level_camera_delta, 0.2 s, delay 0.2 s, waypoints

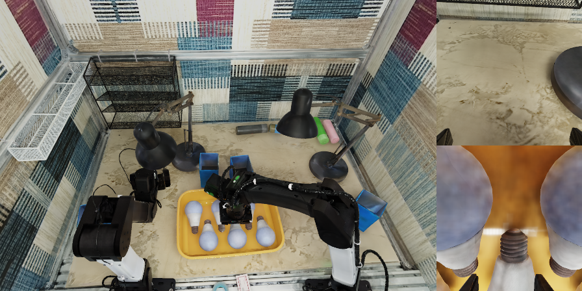R 56 827 366, 0 100 4, 100 0 6, 44. L -258 806 557, -17 41 90, 98 2 17, 92. Camera 886, 0 76 65, 100 0 0

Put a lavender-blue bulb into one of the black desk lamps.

R504524502501499499499
